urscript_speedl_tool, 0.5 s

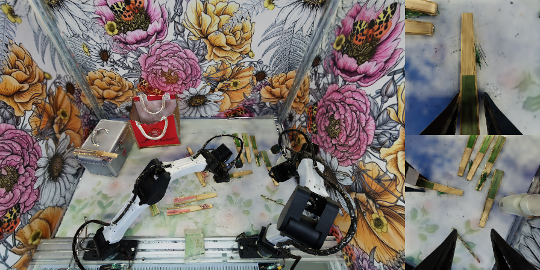R 335 757 422, -21 89 41, 90 1 44, 58. L 119 863 452, 46 88 8, 19 -1 -98, 40. Camera 878, 0 76 65, 100 0 0

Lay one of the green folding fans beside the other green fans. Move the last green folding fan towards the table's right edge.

speedl(in_tool([0.000, 0.000, 0.000, 0.00, 0.00, 0.00]), a=5) # right
rq_move(94) # right
speedl(in_tool([0.038, 0.005, -0.106, 0.04, 0.00, -0.08]), a=5) # left
rq_move(149) # left
